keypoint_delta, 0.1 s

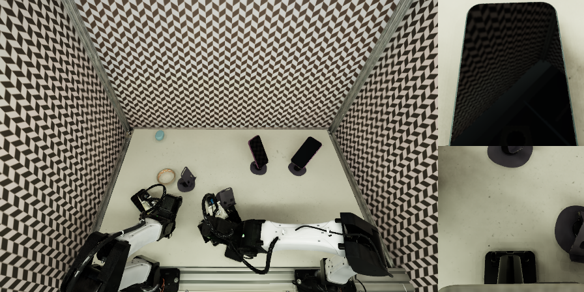R -20 764 290, -39 67 63, 85 -1 53, 93. L -277 868 354, -54 66 52, 71 2 70, 71. Camera 905, 0 78 63, 100 0 0

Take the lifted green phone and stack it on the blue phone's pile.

R500504502495502490501506498 L499503498516497517484499486
